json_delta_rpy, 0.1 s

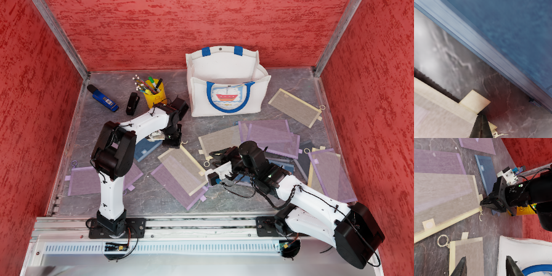R 212 -52 149, 43 76 -49, 59 18 79, 37. L 338 111 16, 1 -1 -100, 100 -10 1, 0. Camera -142 -30 982, 47 0 -88, -1 -100 -1

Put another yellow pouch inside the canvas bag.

{"right": {"position": {"x": -4.7, "y": 1.9, "z": -3.7}, "rotation": {"roll": -0.4, "pitch": -1.4, "yaw": -0.1}, "grip": 0.40}, "left": {"position": {"x": 0.0, "y": 0.0, "z": 0.4}}}
